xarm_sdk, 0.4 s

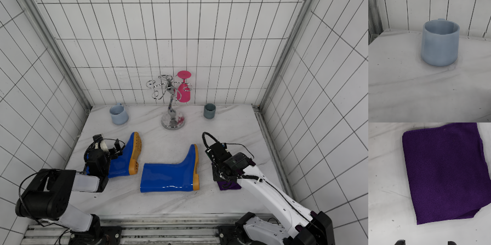R 211 -232 143, 36 -14 -92, -1 -99 14, 30. L 386 323 116, 95 19 -23, 20 -98 4, 93. Camera -122 -60 882, 64 0 -77, -1 -100 0
right.set_servo_cartesian([210.9, -231.8, 142.8, 171.2, -21.1, 2.7])
right.set_gripper_position(273)
left.set_servo_cartesian([385.6, 322.6, 115.6, 170.8, -76.3, 20.6])
left.set_gripper_position(850)

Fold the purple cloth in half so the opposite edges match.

right.set_servo_cartesian([237.9, -224.9, 88.2, 162.9, -20.2, 10.5])
right.set_gripper_position(274)
